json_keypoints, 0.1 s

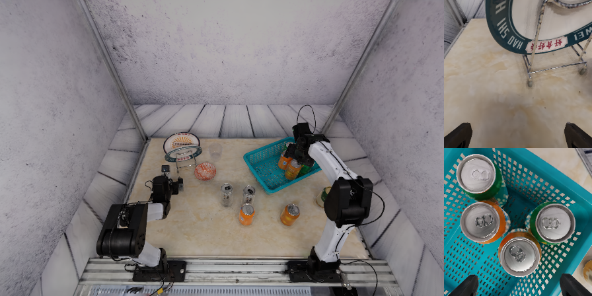R 448 -314 172, 39 -22 -89, -52 -86 -1, 76. L 384 325 81, 87 9 -48, 8 -100 -6, 88. Camera -125 53 898, 66 1 -75, 0 -100 -1
{"right": {"points": [401.7, -288.0, 279.8, 473.0, -273.4, 173.1, 423.7, -355.4, 171.9]}, "left": {"points": [279.9, 314.1, 139.2, 388.5, 271.5, 78.2, 380.3, 379.2, 84.5]}}

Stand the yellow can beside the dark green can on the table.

{"right": {"points": [401.9, -288.2, 276.5, 472.5, -273.7, 169.4, 423.8, -355.5, 168.5]}, "left": {"points": [279.8, 314.0, 139.1, 388.5, 271.5, 78.2, 380.3, 379.2, 84.5]}}
